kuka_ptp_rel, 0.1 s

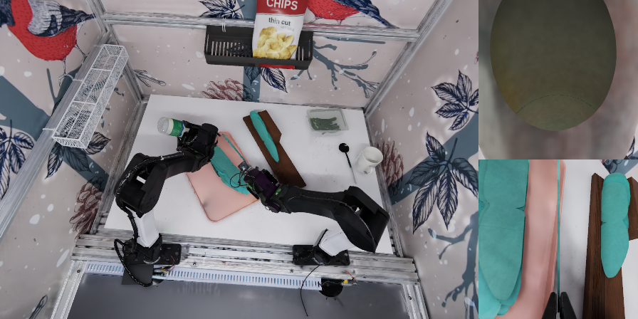R joints 53 86 39 -3 33 -6, 283 -77 82, 75 13 -65, 52 -72 45, 2. L joints -29 107 60 14 -64 103, 451 224 157, 76 60 -24, -56 42 -71, 62. Camera -151 11 969, 50 -2 -87, 0 -100 2

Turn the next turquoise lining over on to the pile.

R: PTP_REL {A1 3.76, A2 3.54, A3 2.53, A4 -2.25, A5 4.46, A6 0.11}
R: GRIP(1.2)
L: PTP_REL {A1 1.06, A2 -1.35, A3 -2.20, A4 1.26, A5 0.22, A6 0.13}
L: GRIP(21.6)
